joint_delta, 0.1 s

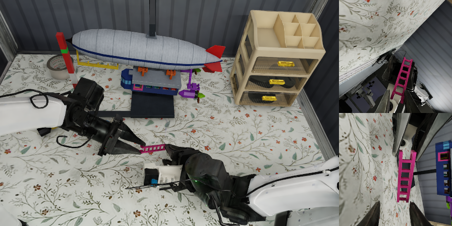R joints 63 78 17 35 28 -55, 219 -37 96, 77 51 -39, 52 -14 84, 39. L joints -23 95 52 -27 66 -66, 227 40 122, -24 -90 -38, 60 -44 66, 19. Camera -122 2 696, 63 -6 -78, -4 -100 5

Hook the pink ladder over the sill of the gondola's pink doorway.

R480537516551476491499 L500500500500500500487
